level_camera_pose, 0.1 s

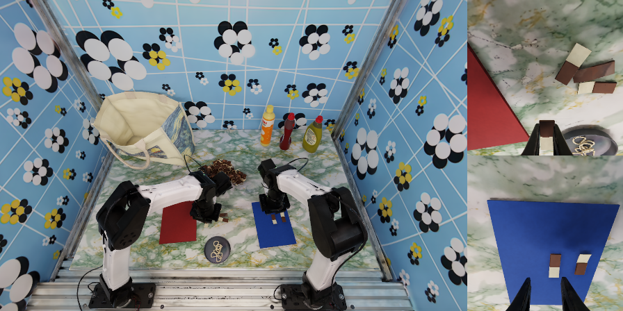R 139 831 399, 0 100 -1, 99 0 14, 30. L -108 843 369, -3 100 -4, 98 3 -21, 13. Camera 886, -1 77 63, 100 1 0
R535708350500600499599500514030 L473711342497600496598503479013

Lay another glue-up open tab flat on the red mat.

R521708342500600499598500522030 L453709348499600499600500493009
